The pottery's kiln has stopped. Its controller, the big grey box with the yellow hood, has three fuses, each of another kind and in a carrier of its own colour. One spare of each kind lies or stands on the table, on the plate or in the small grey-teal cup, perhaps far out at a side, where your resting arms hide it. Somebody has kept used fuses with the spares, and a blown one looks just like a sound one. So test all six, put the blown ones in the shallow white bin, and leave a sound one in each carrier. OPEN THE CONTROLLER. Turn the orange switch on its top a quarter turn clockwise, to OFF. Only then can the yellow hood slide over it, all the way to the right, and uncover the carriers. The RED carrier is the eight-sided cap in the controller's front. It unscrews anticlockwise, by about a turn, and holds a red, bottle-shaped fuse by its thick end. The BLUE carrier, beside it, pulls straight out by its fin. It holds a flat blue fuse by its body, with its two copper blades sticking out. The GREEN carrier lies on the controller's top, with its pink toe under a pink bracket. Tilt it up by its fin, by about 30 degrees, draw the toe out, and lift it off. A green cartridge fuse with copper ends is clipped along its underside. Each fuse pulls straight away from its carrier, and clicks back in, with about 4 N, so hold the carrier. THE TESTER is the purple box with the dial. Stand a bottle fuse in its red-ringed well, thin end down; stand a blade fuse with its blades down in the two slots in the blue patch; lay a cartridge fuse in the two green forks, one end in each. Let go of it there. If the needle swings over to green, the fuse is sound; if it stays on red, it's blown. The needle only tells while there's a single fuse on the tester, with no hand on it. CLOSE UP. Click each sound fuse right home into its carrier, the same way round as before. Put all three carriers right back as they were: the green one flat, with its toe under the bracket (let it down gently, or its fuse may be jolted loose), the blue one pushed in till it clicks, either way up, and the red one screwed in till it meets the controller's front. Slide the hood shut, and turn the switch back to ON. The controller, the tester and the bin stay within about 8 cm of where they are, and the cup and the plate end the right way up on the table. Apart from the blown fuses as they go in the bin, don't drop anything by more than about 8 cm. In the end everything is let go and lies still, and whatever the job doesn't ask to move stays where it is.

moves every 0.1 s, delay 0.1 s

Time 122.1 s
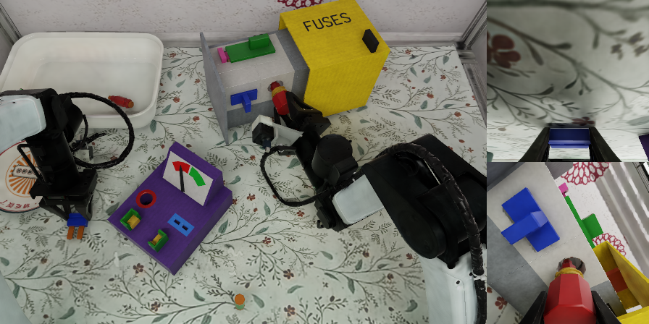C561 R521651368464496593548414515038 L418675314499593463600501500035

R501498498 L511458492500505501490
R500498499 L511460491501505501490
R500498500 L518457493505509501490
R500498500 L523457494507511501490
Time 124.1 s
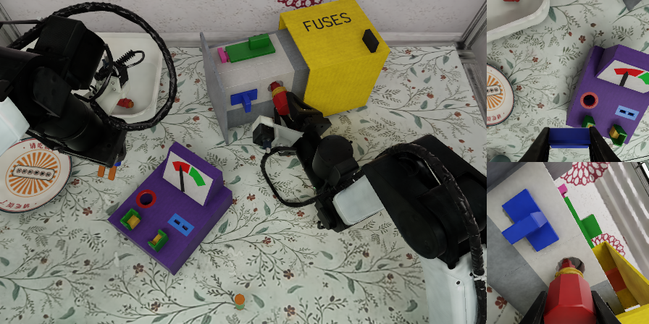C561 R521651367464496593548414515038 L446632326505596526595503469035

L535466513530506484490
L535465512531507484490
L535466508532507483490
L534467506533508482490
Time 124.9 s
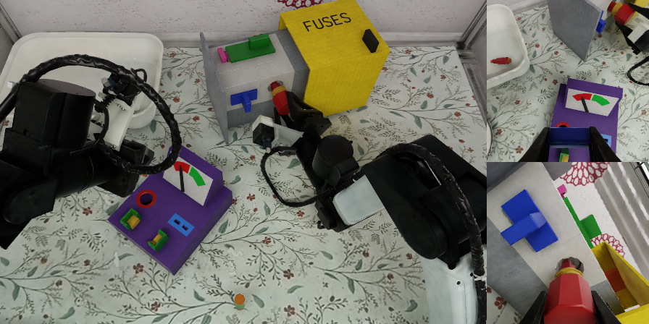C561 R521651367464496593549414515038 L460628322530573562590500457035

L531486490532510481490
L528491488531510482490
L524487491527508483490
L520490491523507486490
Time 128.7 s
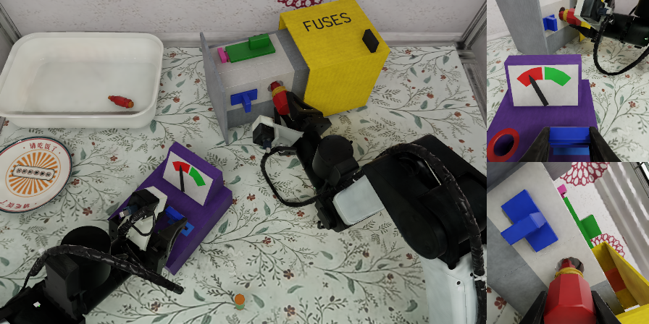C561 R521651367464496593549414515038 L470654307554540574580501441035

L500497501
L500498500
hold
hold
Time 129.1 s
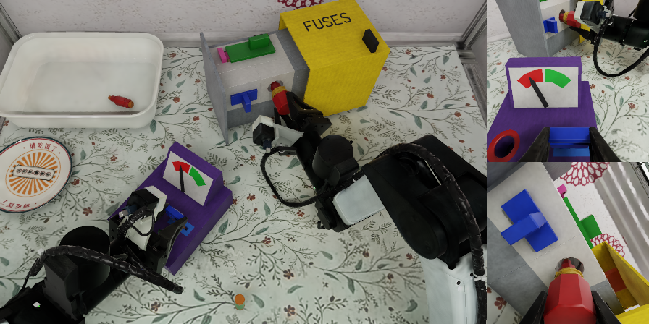C561 R521651367464496593549414515038 L470654307554539574580501441035

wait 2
R500499503 L501501500501500500490
R499498506 L501502500
R499497507 L501503500
R499497507 L500505500501499499490
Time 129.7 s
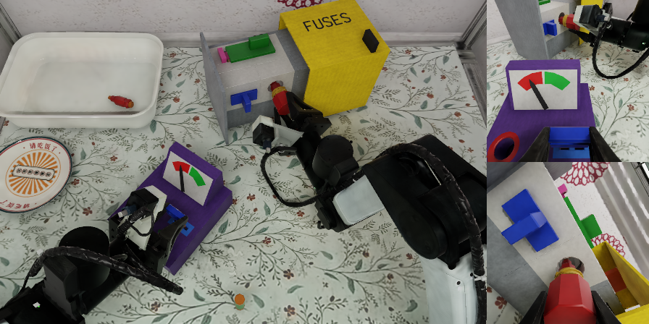C561 R521651368464496593548414515038 L471653307555538574580501440035

R500496506 L500506501
R499497506 L500504501
R498497508 L500502501
R497497509
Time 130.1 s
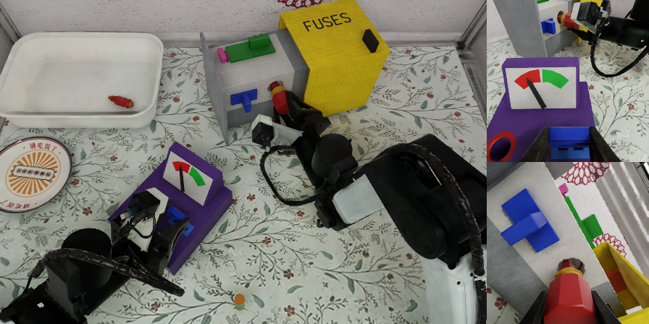C561 R521651368464496593548414515038 L471654307556538574580501440035

R497498510 L499502500
R498501508 L498503500
R499504506 L498503501
R499505505 L498502501
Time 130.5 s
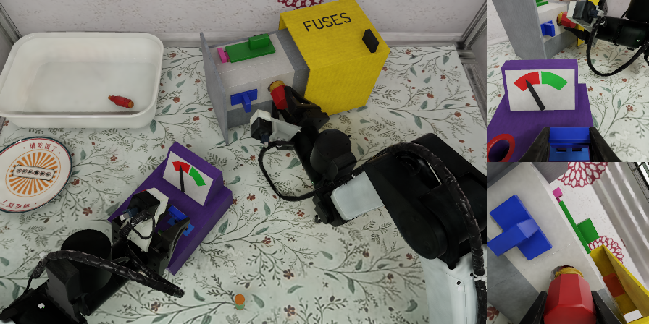C561 R520649370464494593549414514038 L471654307556537574580500440035

R499506505 L499501501
R500506505
R500505505
R500506504
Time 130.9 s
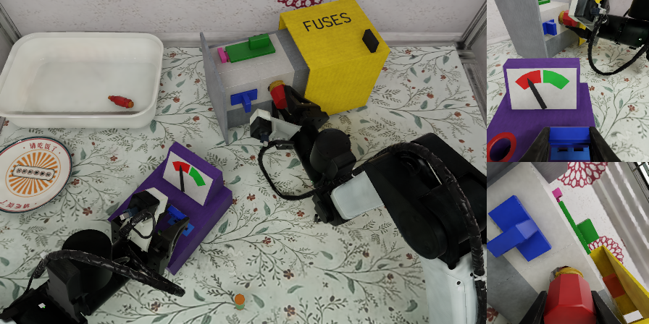C561 R520649370464495593549414514038 L471654308555537575581500441035

R500506504
R500506504
R500506503
R500505503
R500506503
R500506503
R500506503
R500506503
R500505503
R500506503
R500507501 L499500500
R501508500
R501508500
R501508500
R501507500
R502505500
R501504500
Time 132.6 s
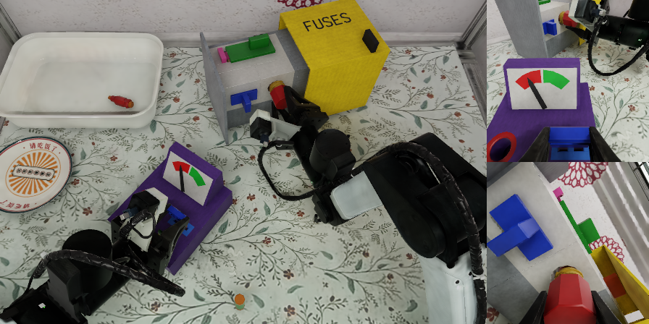C561 R520650370464495593549414514038 L471654308555537575581500441035

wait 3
R500501501
R500501503
R500501503
R500501503
R500501503
R499501503
R499501503
R500501503
R500501503
R500501503
R500501503
R500501503
R500501503
R500501503
R500501503
R500501503
R500501503
R499501505 L500504499499500501490
R498501507 L500508498498499502490
R497501508 L500507498
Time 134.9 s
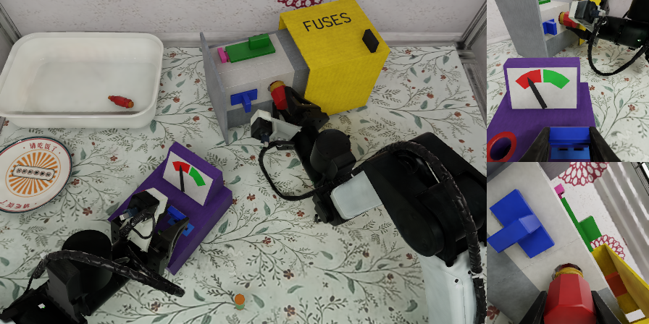C561 R520650370464495593549414514038 L471655307555537575581500441035

R496501508 L499506499
R497501508501500496490 L499504499
R498501508502501492490 L499503500
R498500508504501485490 L499506501500499500490
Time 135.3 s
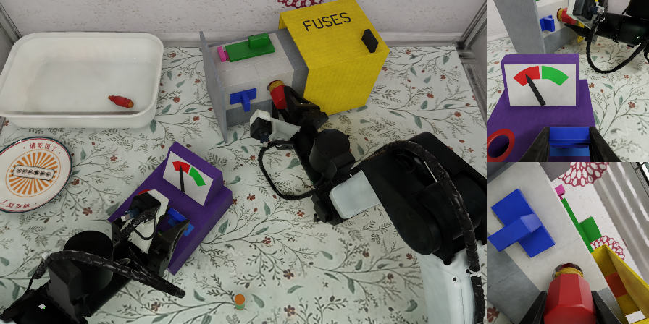C561 R520650371464494593548413513038 L471656307555538574580500440035

R499500507505501480490 L498510501501499499490
R499499507506501477490 L498513501
R500499506507502477490 L499512501502499498490
R501499506505502479490 L500507501
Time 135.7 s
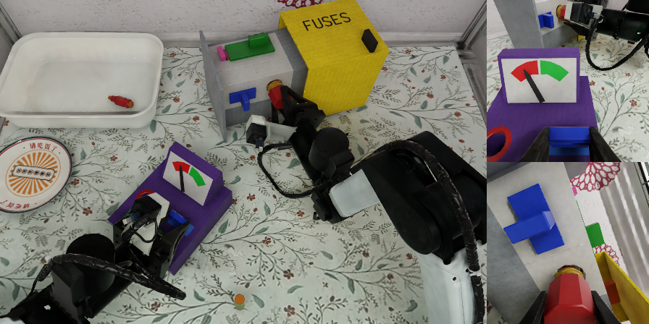C561 R519651371462495592533406508038 L471658307555538575580500441035

R502500504504502481490 L499502501
R503500501502502487490 L499498501501499498527
R503501501501502491490 L499498500501499499527
R503501501499502494490 L499498500501499499524
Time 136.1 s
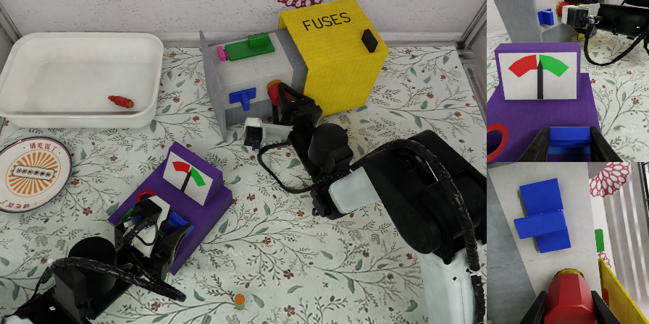C561 R519650372461495592519402503038 L471660307555537575580500441049

R503500501499502496490
R503500501498502497490 L498494500
R503500501498502497490 L498490499
R503500501498502497490 L497489498
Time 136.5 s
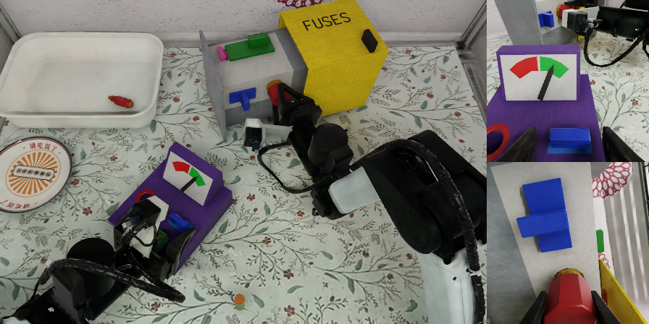C561 R518650372461495592517402502038 L471659307556535575580500441061

R503501501498502497490 L497493498
R503501501498502497490 L497495499497499502500
R503501501498502497490 L498494500497499502500
R503500501498502497490 L499491501
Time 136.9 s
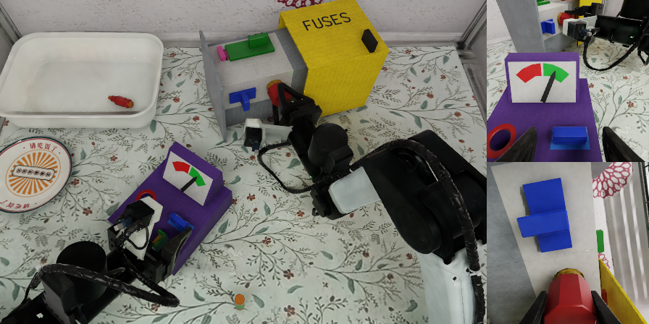C561 R518650372461495592517401502038 L470656305556534576581500441061

R503500501498502497490 L500491501
R503501501498502497490 L500495501
R503501501498502498490 L501497502
R503501501498502498490 L501497502
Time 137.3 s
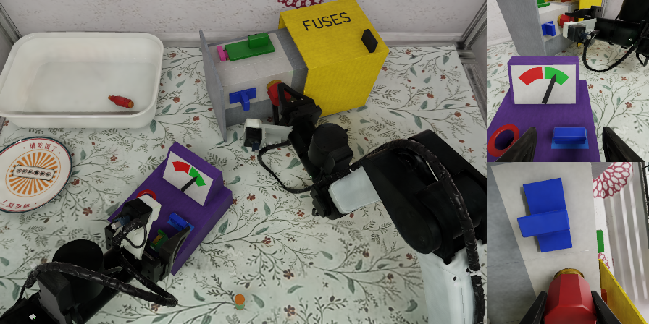C561 R518650372461495592517401502038 L469654305555535575581500441061

R503500501498502498490 L501495503
R503500501498501498490 L501494503
R503500501498502498490 L501493503
R503501501498502498490 L501494503
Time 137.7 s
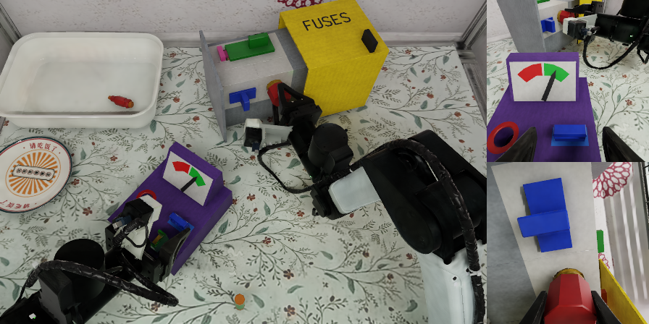C561 R518650372461495592517401502038 L469654305555537575581500441061

R503501501498502498490 L500497502
R503500501498502498490
R503501501498502498490
R503501501498502498490
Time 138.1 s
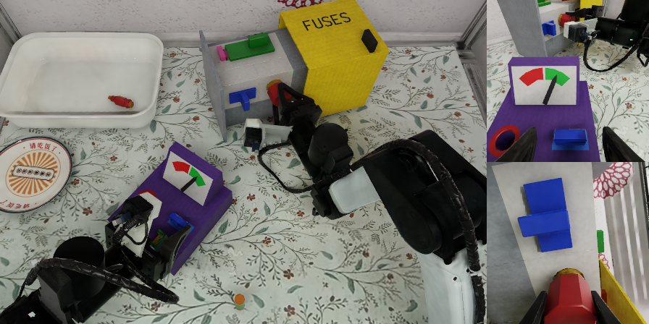C561 R518650372461496592516401502038 L469653305555536575581500441061

R503501501
R503501501
R499501501497502503490 L500503499498500502500
R496500502495503508490 L500507498495501504500
R497501502493502515490 L500513498492501506500
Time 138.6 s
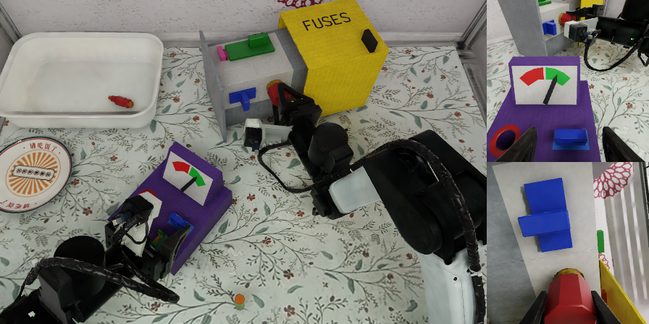C561 R518650372461496592517401502038 L469653306554537575581500441061

R498500502491502521490 L501519498490501507500
R499500503490502525490 L503524500491501507500
R498500503489501528490 L504524502492501506500
R499500503489501530490 L504519504495500504489
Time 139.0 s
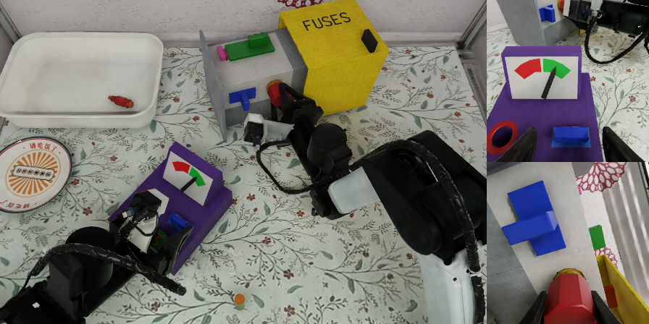C561 R519650372463496593532406509038 L469658306552547572581500441061

R498500503490501531490 L506509507499500500489
R498501503490501532490 L506498508503500498493
R498501503491502532490 L506494506504501497500
R499501503491501532490 L504493504503501497500
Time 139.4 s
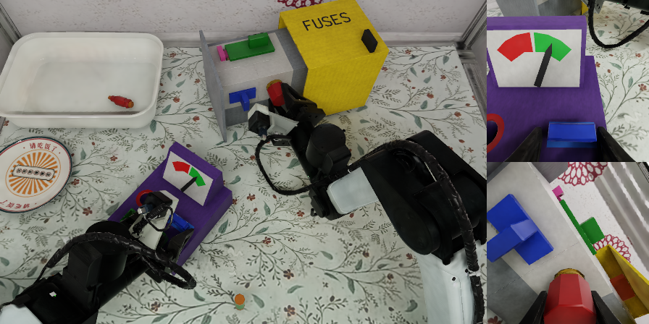C561 R519650373464495593555419518038 L470664307549553569581501442051

R499501503491501532490 L503494502503501498500
R498501503491501532490 L503497501
R497501502491501532490 L503497500
R498501502491501532490 L502499501501501499460
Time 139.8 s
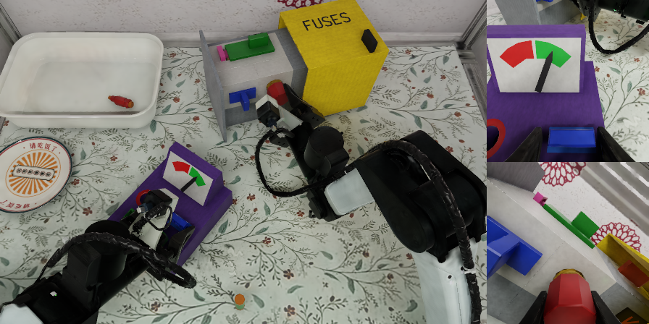C561 R519651373466494594575438523038 L471662307550551570581500442051

R499501503491501532490 L501500500500500500460
R499501503491501532490 L500502500500500500465
R498501502491500532490 L499502500500500501465
R497501502491500532490 L498498500500500501465
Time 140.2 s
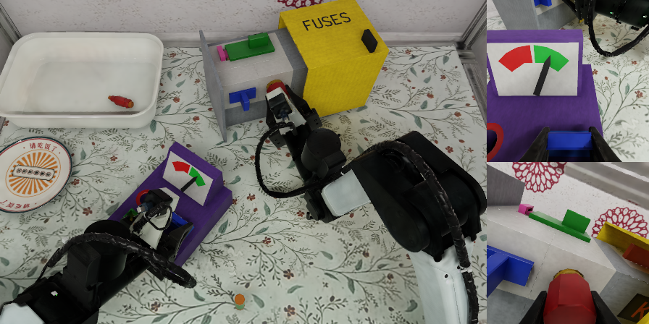C561 R519651373468492595589463527038 L471662308551550570581500441036

R497501502491500532490 L498494499
R497501502491500532490 L499488498
R497501502491500532490 L499482498499500501490
R497501502491500532490 L499478498
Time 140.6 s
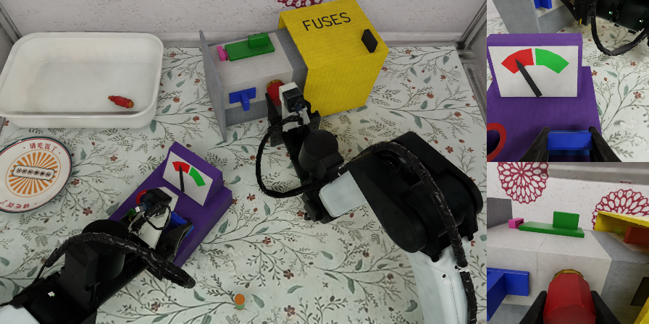C561 R519651373471492595595492528038 L471660307551549570581500441036

R497501502491500532490 L498476498
R496501502491500532490 L498478499
R496501502491500532490 L498480499
R496501502492499531490 L494488500495499505490
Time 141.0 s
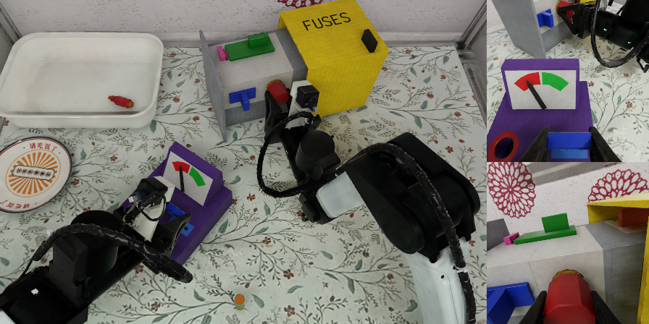C561 R519651373474493596594521527038 L472651308552548571581500441036

R496501502492499531490 L490494501493498508490
R496501502492499531490 L482496502489497513490
R496501502491499531490 L477498503486496517490
R495501502491499531490 L472499504484496520490
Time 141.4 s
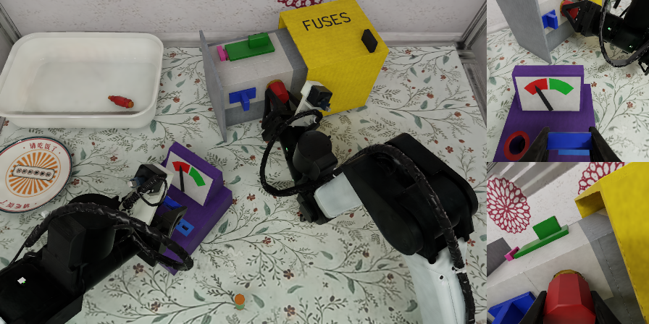C561 R519652373476493597584548524038 L470646310547555569582502443036

R495501502491499531490 L470501503482496522490
R495501502491499531490 L466503502481496523490
R495500502491499531490 L465501502480497523490
R495500502491498530490 L464502501479498523490
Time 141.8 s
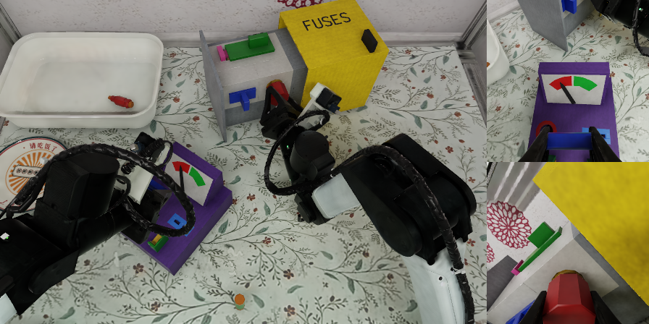C561 R519652373478494597567571520038 L463641314533571563584509446036

R495500502490498530490 L463503499479499522490
R495500502490498530490 L463507496478500521490
R495500502490498529490 L462510493477500520490
R495500501489498529490 L463513491476501519490
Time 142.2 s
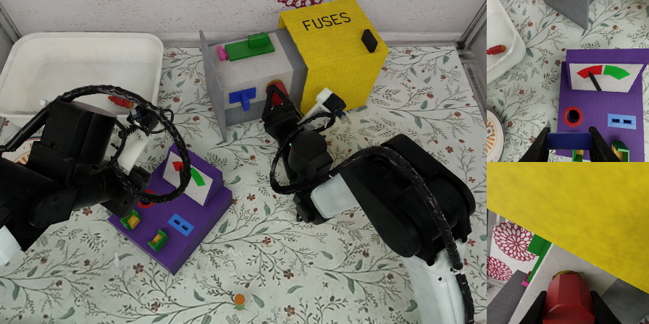C561 R519652373479494598544589514038 L454639319516585551583516447036

R495500501489498529490 L464514490475502518490
R495500502489498529490 L464517489475503517490
R495500502489499529490 L465519488475503515490
R495500502489498529490 L465524487474504514490
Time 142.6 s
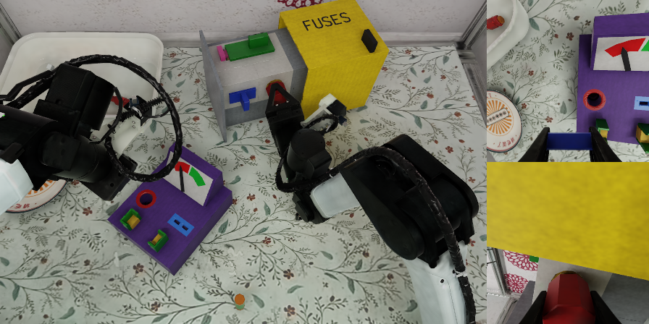C561 R518653373480496598518598507038 L445642322502595533580518443036

R495499501489498529490 L466527487473505513490
R496499502489498528490 L467532487473506512490
R497499502489499528490 L469535485473506511490
R497499502492499521490 L476525484479505508490
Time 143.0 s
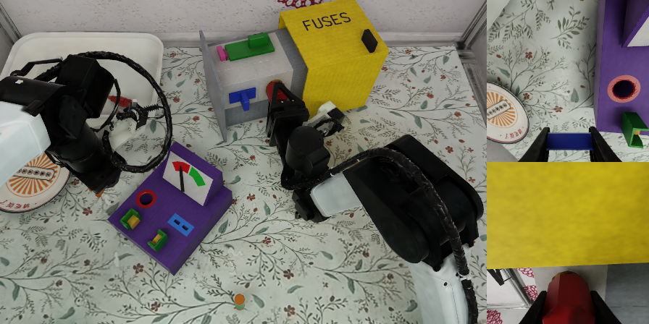C561 R518653373481499598491600499038 L436651324492599512577514437036

R498499502493499519490 L480526486481505507490
R498499503493499517490 L481528488482505506490
R498499503493499516490 L482529490482504505490
R499499503494499514490 L483534490483503505490
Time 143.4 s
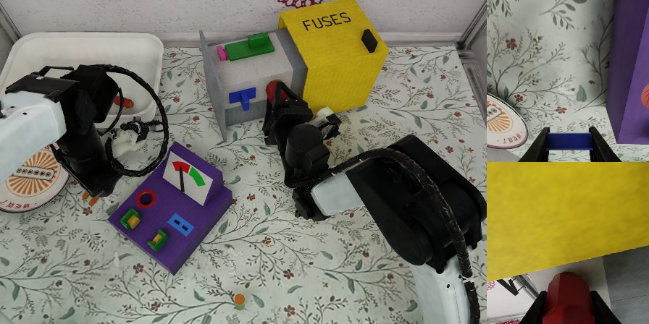C561 R518653373481501598472596493038 L431661324486599497573508432036

R498499503495499512490 L485532492486503504490
R498499503496499509490 L489523492490503503490
R499499502496499506490 L491518490492502502490
R499499502497499503490 L493515487492501502490
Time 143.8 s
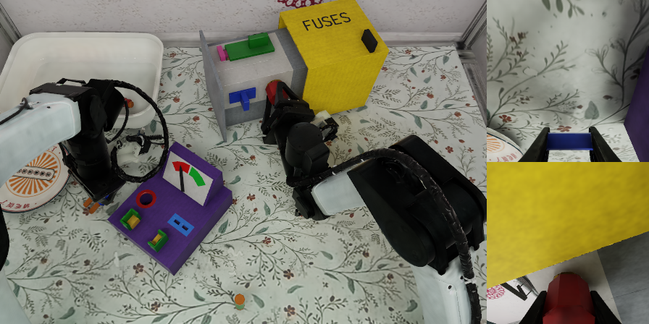C561 R518653373481502598462592491038 L429671325483598489571504430036

R499499502498499502490 L493512484492500502490
R499499502 L493510481491500502490
R499499502 L493506480491500502490
R499499502 L493504481491500502490
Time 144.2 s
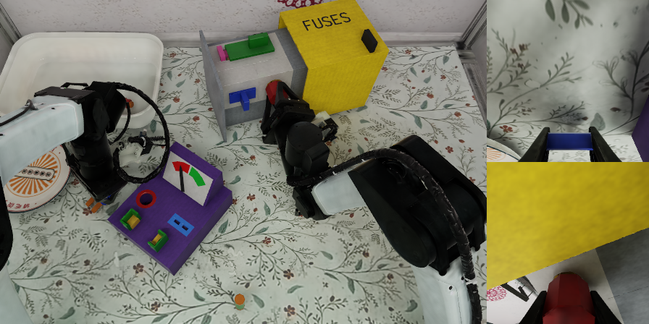C561 R518653373481503598460591490038 L428674326482598490571505429036

R499499502 L494503480491500502527
R498499502 L494503480491500502527
R498499502 L494502481491499502524
R499499502 L495501484492499501500
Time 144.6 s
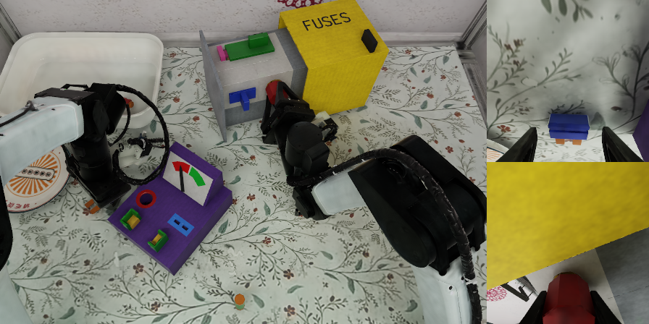C561 R518653373481503598460591490038 L428674325482598488570504429061

R499499502 L499496489495500501500
R499499502 L502491495497500500500
R499499502 L504487499
R499499502 L505484503
